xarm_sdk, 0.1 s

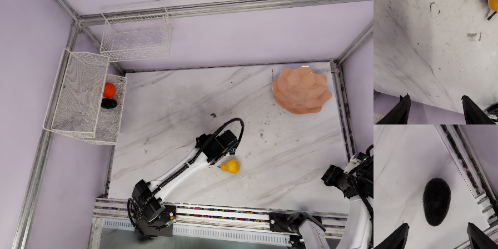R 185 -451 90, 17 -21 -96, -52 -85 10, 75. L 275 78 136, 18 28 -94, -98 -3 -20, 63. Camera 146 -1 977, 27 17 -95, 5 -99 -16
right.set_servo_cartesian([184.8, -451.2, 89.8, 174.3, -14.8, -29.9])
right.set_gripper_position(685)
left.set_servo_cartesian([274.7, 78.5, 135.7, -168.2, 15.8, -85.3])
left.set_gripper_position(577)

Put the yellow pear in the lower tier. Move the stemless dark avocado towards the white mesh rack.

right.set_servo_cartesian([182.2, -450.0, 91.7, 174.0, -14.2, -29.7])
right.set_gripper_position(687)
left.set_servo_cartesian([239.3, -2.6, 114.2, -173.2, 4.6, -82.2])
left.set_gripper_position(575)
